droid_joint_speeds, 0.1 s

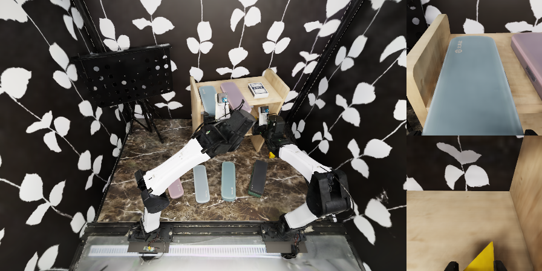R joints 11 90 64 8 0 0, 487 -215 253, 93 17 -31, 18 -98 0, 28. L joints -60 107 131 -57 -68 -31, 336 21 447, 96 18 -23, 19 -98 -1, 73. Camera -138 79 887, 64 -2 -77, -1 -100 1

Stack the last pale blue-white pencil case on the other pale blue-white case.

[0.00, -0.02, -0.01, -0.08, 0.00, 0.01, 1.00, -0.23, -0.08, 0.16, 0.20, -0.15, 0.29, 0.66]
